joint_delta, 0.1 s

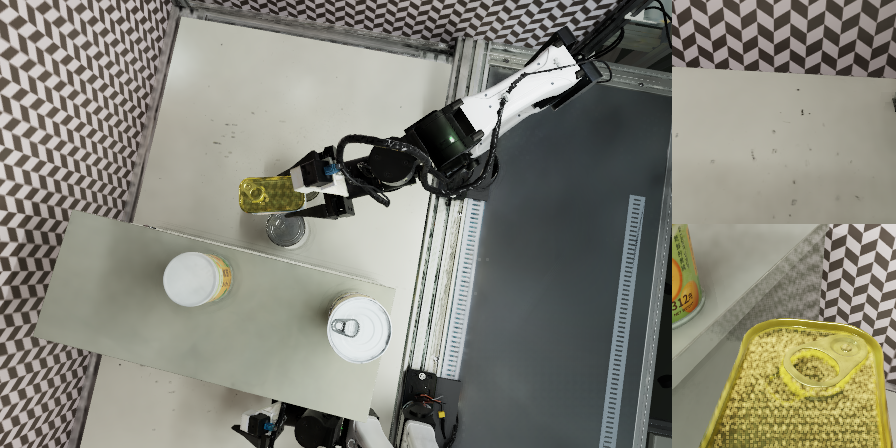R joints 42 67 71 -17 19 4, 327 -90 382, 90 37 -23, 38 -93 1, 55. L joints -2 91 14 68 -6 -1, 379 316 120, 98 9 -16, 9 -100 0, 95. Camera 232 4 1038, 3 -9 -100, -98 -18 -1

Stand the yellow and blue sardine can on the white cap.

R450594724403378469459
